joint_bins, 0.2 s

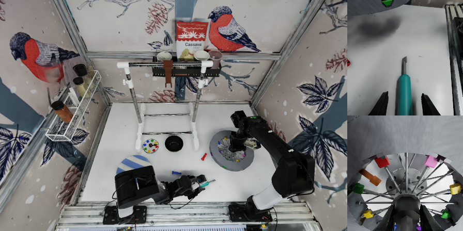R joints 10 95 78 -72 1 108, 297 -259 131, 2 1 -100, -99 16 -2, 32. L joints -71 104 25 52 1 2, 130 -75 36, 27 -84 -48, -95 -30 -1, 42. Camera -93 87 894, 63 -2 -77, -1 -100 1

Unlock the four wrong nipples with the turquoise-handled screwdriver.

128 128 128 128 128 128 0 127 136 132 131 128 128 110
